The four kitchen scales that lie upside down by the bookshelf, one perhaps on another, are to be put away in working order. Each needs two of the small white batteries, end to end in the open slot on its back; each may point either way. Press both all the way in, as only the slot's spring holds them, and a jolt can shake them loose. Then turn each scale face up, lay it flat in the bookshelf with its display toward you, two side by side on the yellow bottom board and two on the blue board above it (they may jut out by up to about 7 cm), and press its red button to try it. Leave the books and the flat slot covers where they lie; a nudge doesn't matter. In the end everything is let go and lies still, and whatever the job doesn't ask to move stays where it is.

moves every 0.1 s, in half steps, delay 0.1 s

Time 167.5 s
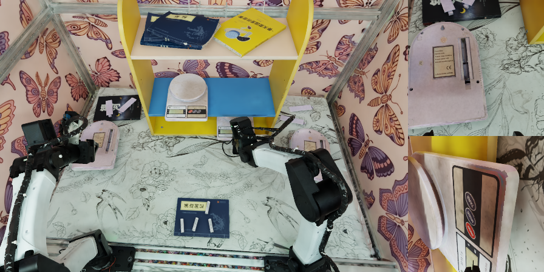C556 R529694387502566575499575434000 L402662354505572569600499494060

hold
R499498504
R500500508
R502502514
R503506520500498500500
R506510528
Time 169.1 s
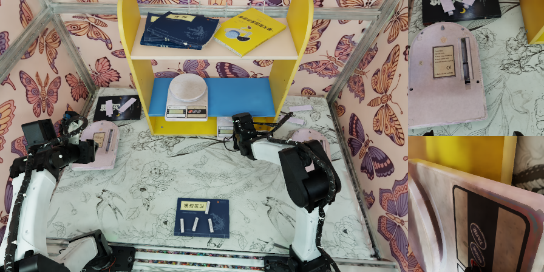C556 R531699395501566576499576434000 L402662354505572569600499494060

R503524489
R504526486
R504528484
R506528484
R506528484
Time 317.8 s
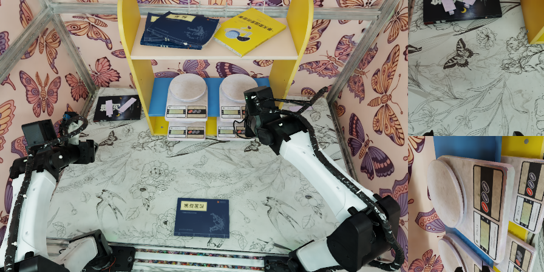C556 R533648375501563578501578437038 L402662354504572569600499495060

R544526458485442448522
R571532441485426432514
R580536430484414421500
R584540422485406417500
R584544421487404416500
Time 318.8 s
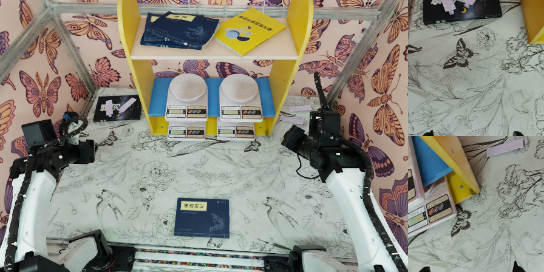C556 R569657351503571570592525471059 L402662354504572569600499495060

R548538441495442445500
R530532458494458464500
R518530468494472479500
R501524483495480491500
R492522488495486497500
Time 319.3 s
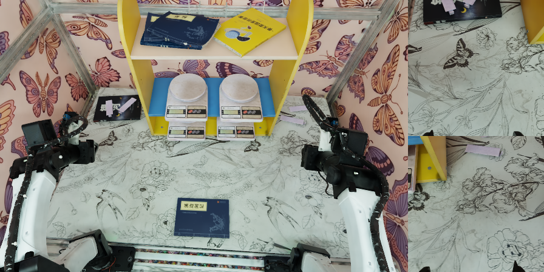C556 R579660343508571570599500489059 L402662354504572569600499495060

R487520491496488501500
R487518491497492503500
R487518491497492505500
R488518493497494505500
R490516494497494505500
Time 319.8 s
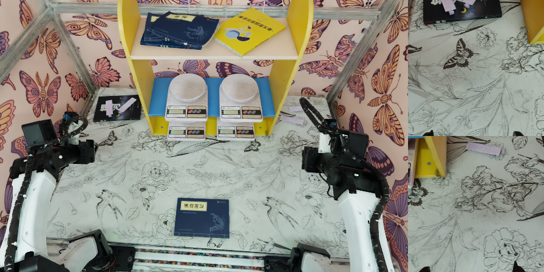C556 R579661343506571570600499492059 L402662354504572569600499495060

R495508497
R498504499
hold
hold
hold
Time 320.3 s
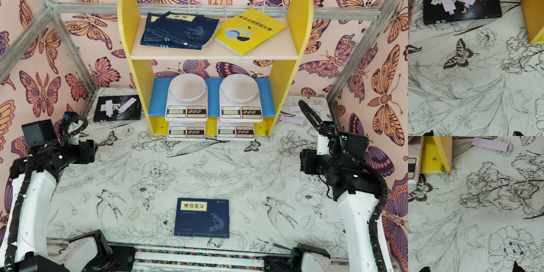C556 R578662342504572569600500494059 L402662354504572569600499495060

hold
hold
hold
hold
hold
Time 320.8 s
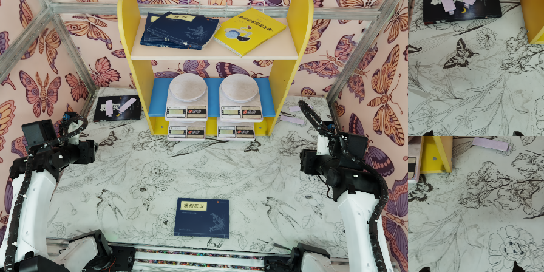C556 R578662342504572569600500494059 L402662354504572569600499495060

hold
hold
hold
hold
hold
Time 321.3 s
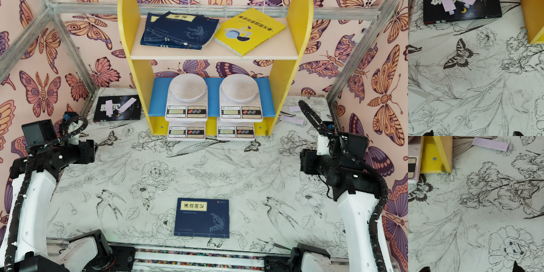C556 R578662342504572569600500494059 L402662354504572569600499495060

hold
hold
hold
hold
hold
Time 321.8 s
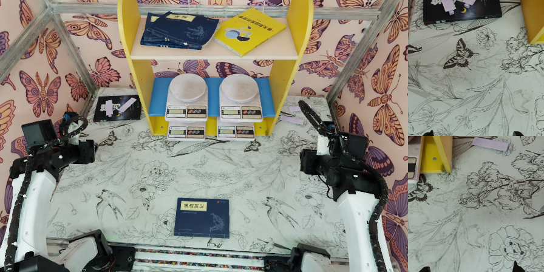C556 R578662342504572569600500494059 L402662354504572569600499495060

done
